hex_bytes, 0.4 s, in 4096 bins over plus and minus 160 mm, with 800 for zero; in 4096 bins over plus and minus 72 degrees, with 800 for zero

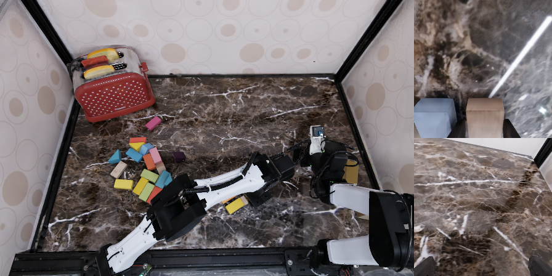R 377 773 398, 10 49 87, 98 -19 0, 93. L 155 819 221, 2 100 1, 53 0 -85, 37. Camera 836, 1 88 48, 100 -1 0

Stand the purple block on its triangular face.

80080080080080080000079D6C25B580E81C8059CD
